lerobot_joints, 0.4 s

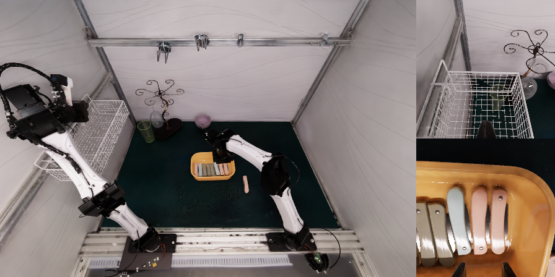R joints 41 131 120 -74 9 37, 367 -18 92, 17 -7 -98, 6 -100 8, 31. L joints 44 106 149 -73 40 21, 368 511 482, 92 -1 -39, -1 -100 0, 0. Camera -124 68 879, 64 -1 -77, -1 -100 0
{"right_j1.pos": 41.3, "right_j2.pos": 131.3, "right_j3.pos": 119.9, "right_j4.pos": -73.8, "right_j5.pos": 9.0, "right_j6.pos": 37.1, "right_grip.pos": 33, "left_j1.pos": 44.4, "left_j2.pos": 106.2, "left_j3.pos": 148.8, "left_j4.pos": -73.4, "left_j5.pos": 40.4, "left_j6.pos": 20.7, "left_grip.pos": 0}

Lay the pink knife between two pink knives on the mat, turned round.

{"right_j1.pos": 38.5, "right_j2.pos": 129.6, "right_j3.pos": 111.7, "right_j4.pos": -62.9, "right_j5.pos": 2.9, "right_j6.pos": 34.1, "right_grip.pos": 33, "left_j1.pos": 44.2, "left_j2.pos": 106.2, "left_j3.pos": 148.9, "left_j4.pos": -73.8, "left_j5.pos": 40.2, "left_j6.pos": 20.4, "left_grip.pos": 0}
